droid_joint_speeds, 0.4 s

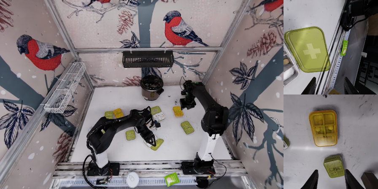R joints 4 115 104 -81 1 0, 379 -283 124, -2 -1 -100, 5 -100 0, 42. L joints -46 104 68 -54 52 11, 129 -17 97, -55 -54 -64, -58 -30 76, 42. Camera -118 50 887, 65 0 -76, -1 -100 -1

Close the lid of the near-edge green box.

[0.00, 0.00, 0.00, 0.00, 0.00, 0.00, 0.54, -0.51, 0.02, 0.43, -0.24, -1.10, -0.55, 0.53]
